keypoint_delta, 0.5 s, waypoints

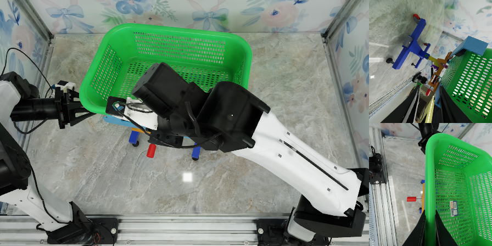R -70 502 223, -47 81 36, 19 -31 93, 15. L -271 652 330, 93 31 22, 19 -89 42, 38. Camera 844, -1 92 39, 100 1 0

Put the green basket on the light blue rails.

R499504496485480526482488498 L500500500501496502499504498
